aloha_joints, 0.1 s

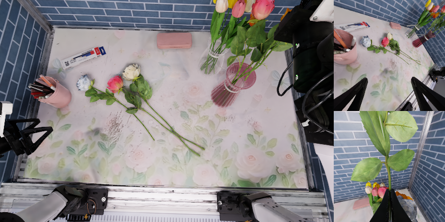R joints 13 85 98 -17 24 2, 451 -272 478, 98 -20 -8, -20 -98 0, 4. L joints 52 82 63 -81 56 67, 236 380 196, 59 -59 -54, -35 -80 49, 92. Camera 146 -9 747, 26 0 -96, 3 -100 1
[0.906, 1.438, 1.097, -1.417, 0.985, 1.168, 1.00, 0.234, 1.478, 1.704, -0.297, 0.427, 0.027, 0.04]

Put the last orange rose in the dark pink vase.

[0.906, 1.438, 1.097, -1.417, 0.985, 1.168, 1.00, 0.209, 1.480, 1.723, -0.217, 0.409, 0.030, 0.00]
